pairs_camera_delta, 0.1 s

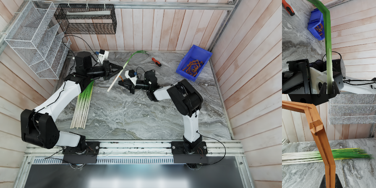R -120 -65 866, -99 -9 7, 11 -86 50, 5. L -107 -132 771, 89 -20 40, 33 -31 -89, 9. Camera 895, 1 -48 -88

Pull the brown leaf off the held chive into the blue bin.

R: position x=+10 y=-13 z=+2 rotation rx=+0.4 ry=+2.2 rz=+4.5 grip=-1 | L: position x=+0 y=+0 z=+0 grip=-2
